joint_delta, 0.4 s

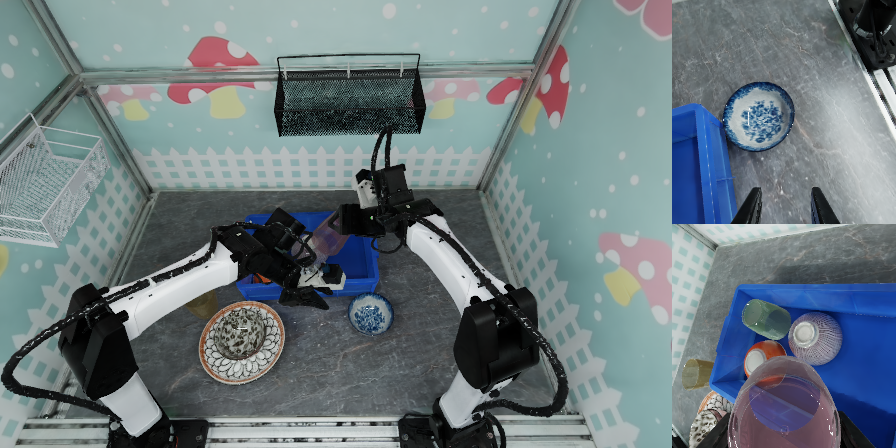R joints 19 96 85 -36 -25 19, 406 -91 235, 44 60 -67, 31 -80 -51, 63. L joints -43 100 84 -46 36 55, 237 -48 188, -12 -68 -72, -97 25 -7, 28. Camera -127 -69 884, 64 0 -77, -1 -100 0

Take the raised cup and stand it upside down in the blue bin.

R512580622381594388459 L420578584419337614499
